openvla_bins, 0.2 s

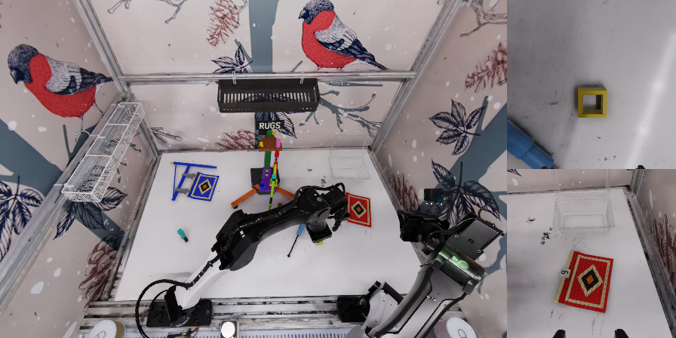R 440 129 660, 6 -34 94, 100 5 -5, 26. L 231 235 833, 25 58 78, 27 73 -63, 44. Camera 876, -1 -65 -76

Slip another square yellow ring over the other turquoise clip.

128 128 128 128 128 128 73 134 138 143 128 129 127 128
